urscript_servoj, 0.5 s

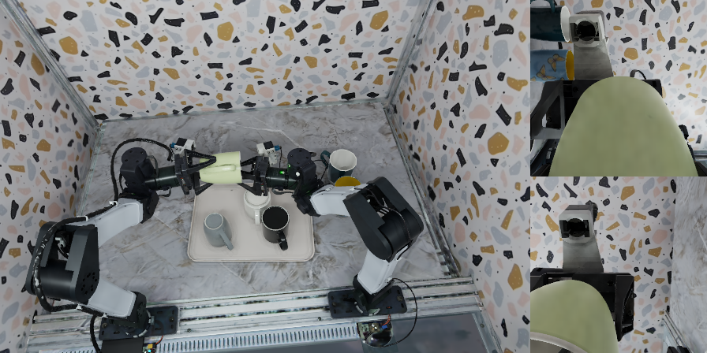R joints 29 98 43 51 -47 89, 318 17 210, 24 97 -5, -2 -5 -100, 54. L joints -13 89 43 42 70 -87, 314 73 249, 13 -99 -1, 2 -1 100, 76. Camera -171 -40 943, 54 -2 -84, -8 -100 -2
servoj([0.5135, 1.7077, 0.7551, 0.8946, -0.8202, 1.5505]) # right
rq_move(110) # right
servoj([-0.2247, 1.5522, 0.7492, 0.7384, 1.2231, -1.5247]) # left
rq_move(51) # left

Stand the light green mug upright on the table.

servoj([0.5135, 1.7086, 0.7551, 0.9044, -0.8180, 1.5547]) # right
rq_move(218) # right
rq_move(161) # left
